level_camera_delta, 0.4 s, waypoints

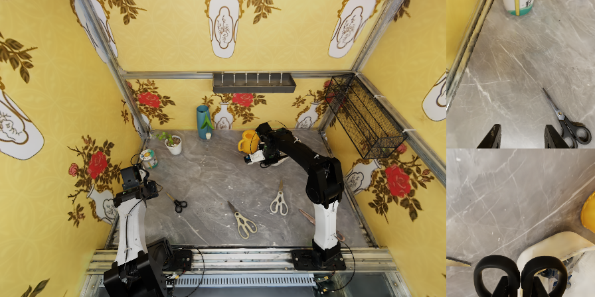R 208 772 552, 3 97 23, -22 -22 95, 18. L -335 739 374, -17 83 53, 95 0 31, 38. Camera 888, -1 77 63, 100 1 0

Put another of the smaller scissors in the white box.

R575505602508482500482 L500500500500500500499
